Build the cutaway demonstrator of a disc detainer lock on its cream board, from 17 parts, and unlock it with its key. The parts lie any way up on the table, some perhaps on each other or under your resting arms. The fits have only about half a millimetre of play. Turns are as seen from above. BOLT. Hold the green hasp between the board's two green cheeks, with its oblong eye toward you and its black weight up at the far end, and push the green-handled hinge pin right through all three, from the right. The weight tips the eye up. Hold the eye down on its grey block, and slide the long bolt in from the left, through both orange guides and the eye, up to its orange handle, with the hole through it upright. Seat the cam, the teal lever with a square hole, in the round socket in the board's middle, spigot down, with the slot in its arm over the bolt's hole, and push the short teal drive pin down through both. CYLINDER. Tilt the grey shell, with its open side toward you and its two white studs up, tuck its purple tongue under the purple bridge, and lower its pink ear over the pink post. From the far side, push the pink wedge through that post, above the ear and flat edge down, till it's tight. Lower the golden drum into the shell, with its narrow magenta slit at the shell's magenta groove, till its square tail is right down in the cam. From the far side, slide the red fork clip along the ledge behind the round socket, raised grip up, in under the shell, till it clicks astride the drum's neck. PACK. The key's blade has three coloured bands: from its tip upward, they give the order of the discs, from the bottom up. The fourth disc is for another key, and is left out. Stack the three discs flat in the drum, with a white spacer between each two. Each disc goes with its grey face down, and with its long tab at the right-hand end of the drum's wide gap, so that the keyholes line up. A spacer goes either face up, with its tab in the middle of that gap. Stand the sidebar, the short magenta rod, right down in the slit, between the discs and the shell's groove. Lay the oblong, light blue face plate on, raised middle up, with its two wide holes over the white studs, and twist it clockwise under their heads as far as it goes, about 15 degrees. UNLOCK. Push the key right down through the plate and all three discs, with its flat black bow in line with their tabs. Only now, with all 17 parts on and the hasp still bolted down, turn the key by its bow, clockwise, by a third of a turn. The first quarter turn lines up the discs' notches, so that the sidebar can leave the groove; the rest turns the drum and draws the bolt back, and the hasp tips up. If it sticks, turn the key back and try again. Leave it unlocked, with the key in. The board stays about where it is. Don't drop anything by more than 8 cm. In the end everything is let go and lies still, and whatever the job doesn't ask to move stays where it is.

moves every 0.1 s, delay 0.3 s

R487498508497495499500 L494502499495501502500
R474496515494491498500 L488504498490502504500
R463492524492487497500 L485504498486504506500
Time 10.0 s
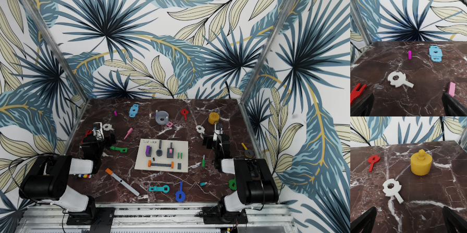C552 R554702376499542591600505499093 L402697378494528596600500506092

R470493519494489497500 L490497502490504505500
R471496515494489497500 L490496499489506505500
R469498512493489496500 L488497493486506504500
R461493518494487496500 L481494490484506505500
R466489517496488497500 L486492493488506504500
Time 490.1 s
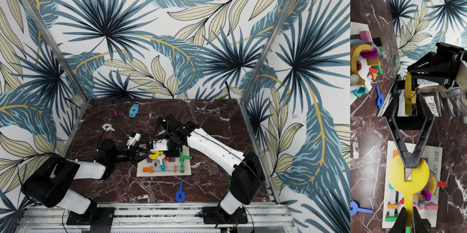C552 R487684338460591507488487598010 L472682336599506514507401489023

R500496505496507500491 L487499495501502501500
R503498503491514498491 L474498490501504501500
R505500502487520496491 L465496492501502500500
R506505500485522495491 L467497492500502500500
R506507500487519495491 L477500492499502500500
R506506500486520495491 L489502491498503500500
R506505501486523494491 L496501490499504500500
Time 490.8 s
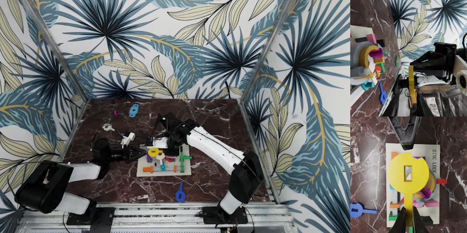C552 R487682338461592506498492600010 L464681337599506516508401487024

R506505501485525494491 L499500491500503500500
R506505500485525493491 L499499493
R507506500485525493491 L499499495
R507505500485525492491 L499499495
R507506500486526492491 L499499496
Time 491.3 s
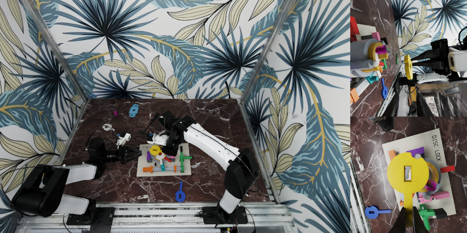C552 R489683338467594501522506597010 L460682336599507514508401489024

R507505499486526491491 L499499497
R506507497487523492491
R504509496489520492491
R504512498492514494491
R502512500494509495491
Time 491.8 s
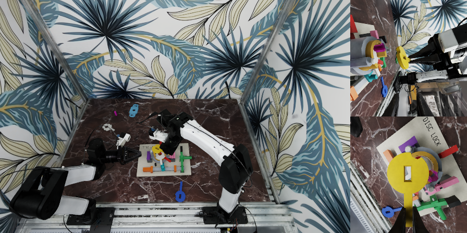C552 R490684337474596495549517586010 L460681335599506513508401488024

R502512502496506496490
R501514502497503497490
R501515502498502497490
R501517502498502497490
R502516501498502497490
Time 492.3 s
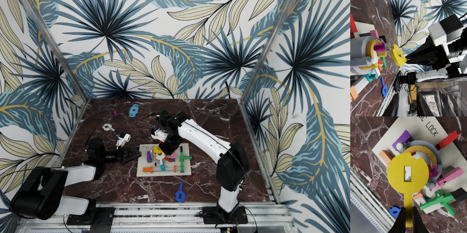C552 R490686337477597492560520577011 L460681335599506513508401488024

R502513501498502497490
R502511501498502497490
R502509501498502498490
R502509501498501497490
R502510500497501497490
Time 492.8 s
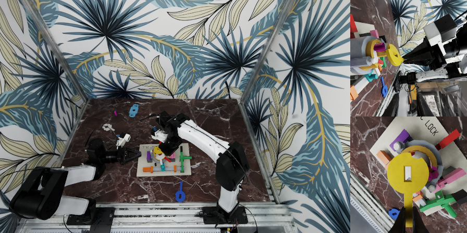C552 R490688337477597493561520577011 L460681335599506513508401488024

R503509500498501497490
R502505500
R502501500
hold
hold
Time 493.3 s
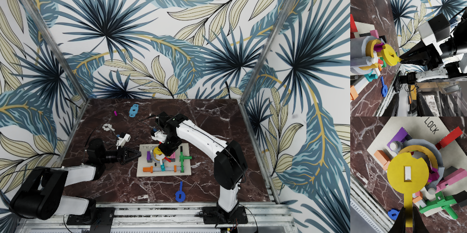C552 R490690337479597491562520576011 L460681335599506513508401488024

R501500500499501500490
hold
R499504502
R498508503500502500490
R498511502500501500490
R499513501500500500490
R499509501
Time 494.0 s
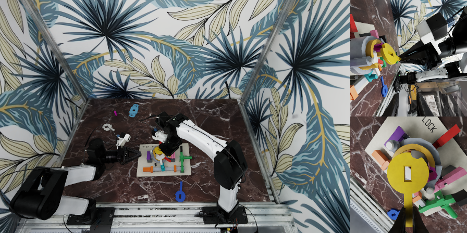C552 R490691338479597491563520575011 L460681335599506513508401488024

R499505501
R498502501
R499499503502499501490
R499497504504499502490
R499500504503499501490
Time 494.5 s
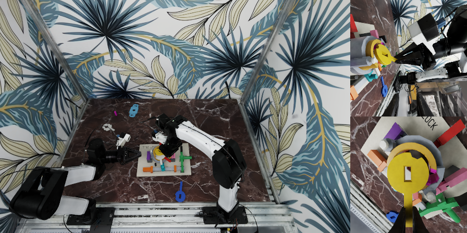C552 R490694338480598491564520575011 L460681335599506513508401488024

R499503503
R499503502501499500490
R500503501
R499502501
R500502501
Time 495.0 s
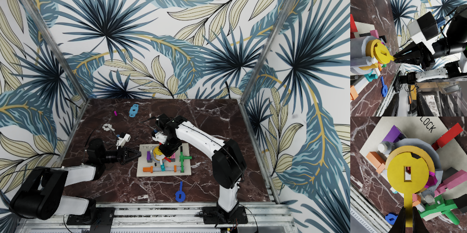C552 R490695339480598492564519575011 L460681335599506513508401488024

R499502501
R499502501
R499502501
R499502501
hold
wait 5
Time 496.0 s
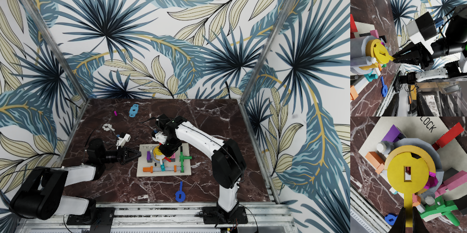C552 R490695339480598492563519575011 L460681335599506513508401488024

R499497499
R497494498501500501490
R497493498502500502490
R496495500504500503490
R495497502507500504490
R494495502507500504490
R494491503508500505490
R494489503509501505490
R494491503510501505490
R494492503511501506490
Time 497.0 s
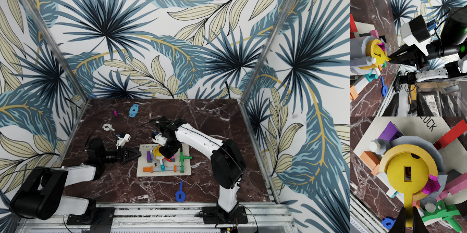C552 R490699339480598494563517576011 L460681335599506513508401488024

R494492503511501506490
R494491504511502506490
R494491503510502505490
R494491503510502505490
R494492502510502505490
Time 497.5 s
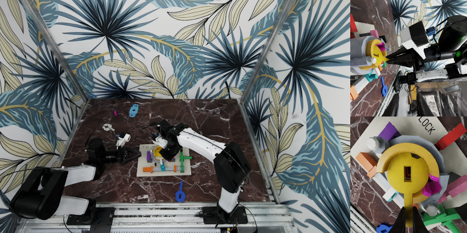C552 R490701339478598502561512578011 L460681335599506513508401488024

R493492502510502505490
R494494502511499505490
R494495503511496505490
R495496502510496505490
R496497500508496504490
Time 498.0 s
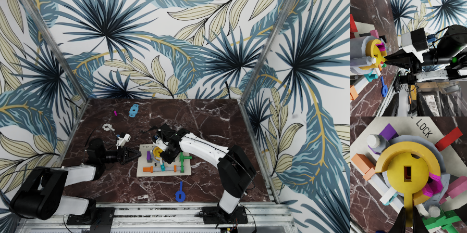C552 R490702339476597511561506579011 L460681335599506513508401488024

R497499499506496503490
R497498498504497503490
R498499499502498501490
R499501500501500501490
R500503500500501500490
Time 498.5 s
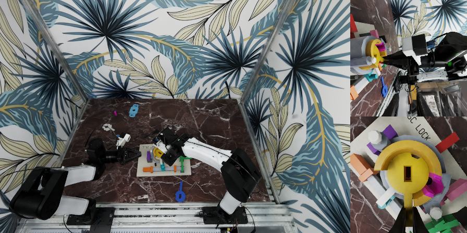C552 R491704339473595518558501581011 L460681335599506513508401488024

R500503500
R500503500
R499503500
R500503500
R500503500
R500503500
R500500500
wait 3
R498497502501500501514 L499502516496496501500
R496493505502500502509 L498505531493491503500
R494490507502500502507 L498506542490488505500
R494491505 L496506548490486506500
R494490505 L495508549489485506500
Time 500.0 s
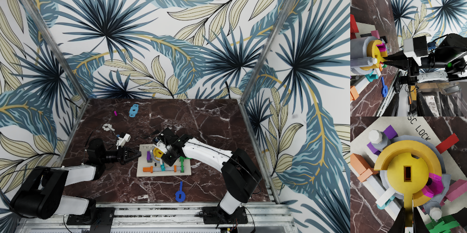C552 R490704339473594519558500581016 L460682336599507515509401490024

R495490504 L493511549488485507500
R495489504502500502500 L492512548487484508500
R496490504 L490512548487484508500
R496489504 L490513545487485508500
R503479497500500501500 L488516544486485509500
